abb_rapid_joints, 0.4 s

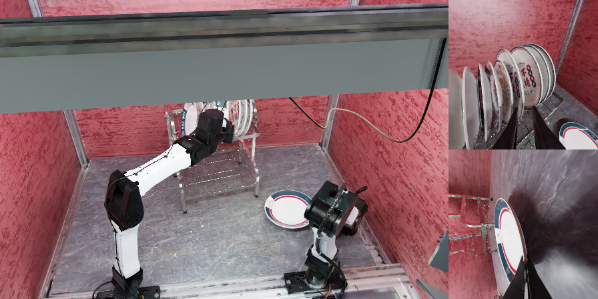R joints -47 74 20 -17 -54 12, 232 -364 49, 73 39 -57, -39 -45 -80, 5. L joints -51 100 101 -14 -26 -4, 394 -50 402, 90 -38 -20, -39 -92 -2, 22. Camera -629 64 1076, 79 -8 -61, -11 -99 0
T_ROB_R: MoveAbsJ [-47.2,73.6,19.9,-16.6,-53.8,12.4], vmax, fine, tool0;
T_ROB_R: g_MoveTo 5.3;
T_ROB_L: MoveAbsJ [-50.7,99.6,100.6,-13.7,-26.5,-4.2], vmax, fine, tool0;
T_ROB_L: g_MoveTo 21.5;

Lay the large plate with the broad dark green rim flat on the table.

T_ROB_R: MoveAbsJ [-47.3,75.3,18.8,-14.5,-53.4,12.5], vmax, fine, tool0;
T_ROB_R: g_MoveTo 0.0;
T_ROB_L: MoveAbsJ [-49.8,103.6,104.7,-14.2,-26.8,-4.4], vmax, fine, tool0;
T_ROB_L: g_MoveTo 22.5;
